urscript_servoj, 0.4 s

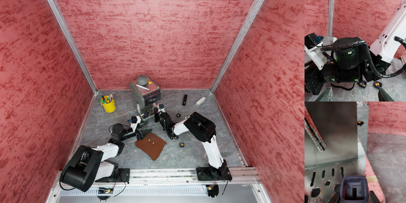R joints 44 127 58 52 24 9, 434 25 71, 91 31 -26, 32 -95 -1, 30. L joints -18 72 10 61 50 -10, 231 92 188, 37 -93 -2, -91 -37 18, 54. Camera -139 79 870, 64 -2 -77, -2 -100 1
servoj([0.7739, 2.2099, 1.0182, 0.9030, 0.4241, 0.1583]) # right
rq_move(175) # right
servoj([-0.3086, 1.2507, 0.1721, 1.0627, 0.8692, -0.1793]) # left
rq_move(110) # left

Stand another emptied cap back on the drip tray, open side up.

servoj([0.7631, 2.2820, 1.0723, 0.8922, 0.3888, 0.1441]) # right
rq_move(204) # right
